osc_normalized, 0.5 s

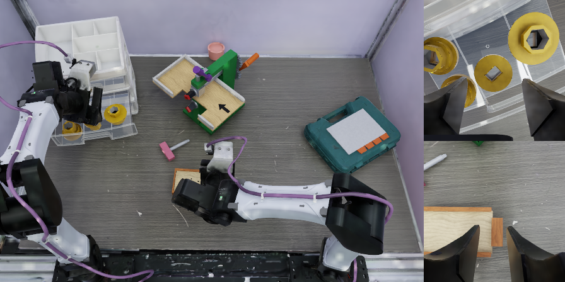R 227 -20 116, 86 -7 -50, -7 -100 2, 32. L 402 344 148, 59 -15 -79, -25 -97 -1, 64. Camera -153 4 980, 49 -1 -87, -1 -100 0

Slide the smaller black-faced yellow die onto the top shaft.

[0.000, 0.000, 0.000, 0.000, 0.000, 0.000, 0.29, 0.039, -0.005, -0.136, 0.000, 0.000, 0.000, -0.44]
